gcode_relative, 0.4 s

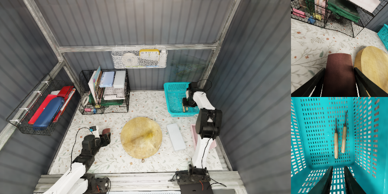R 463 -396 99, 29 -8 -95, -15 -99 4, 25. L 281 244 86, 82 -18 -54, 0 -95 32, 66. Camera -100 -36 899, 65 -3 -76, -8 -100 -3

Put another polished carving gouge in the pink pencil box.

T1 G91 G1 X4.5 Y-0.1 Z-14.6 A0.5 B0.4 C0.0 S24.7
T2 G91 G1 X0.0 Y0.0 Z0.0 A0.0 B0.0 C0.0 S50.1
